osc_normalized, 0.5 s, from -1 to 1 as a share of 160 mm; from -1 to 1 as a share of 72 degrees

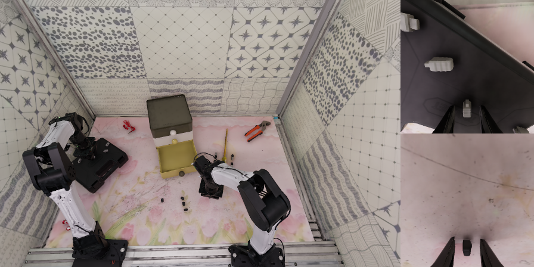R 234 -122 15, -1 1 -100, -17 -99 0, 31. L 378 457 79, 0 -1 -100, 100 3 0, 31. Camera -91 -79 908, 61 2 -79, 4 -100 1

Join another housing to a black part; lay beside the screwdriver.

[0.001, 0.000, -0.011, -0.002, -0.003, 0.000, 0.91, 0.000, -0.001, -0.012, 0.000, 0.000, 0.000, 0.89]
